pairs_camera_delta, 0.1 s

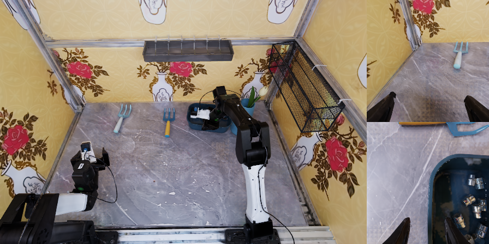R 107 13 1016, -42 41 81, 15 -85 50, 47. L -402 132 872, -31 -58 75, 95 -13 29, 92. Camera 875, -1 -64 -77

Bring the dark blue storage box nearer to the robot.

R: position x=+0 y=+5 z=+14 rotation rx=+1.0 ry=-0.4 rz=-0.3 grip=-1
